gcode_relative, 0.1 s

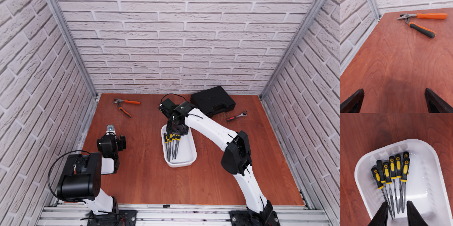R 375 27 121, 28 2 -96, -16 -98 -7, 25. L 371 373 55, 83 30 -47, 24 -95 -19, 85. Camera -118 66 886, 63 0 -78, 0 -100 1

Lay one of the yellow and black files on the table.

T1 G91 G1 X0.2 Y-0.1 Z-0.7 A0.0 B0.0 C0.0 S25.7
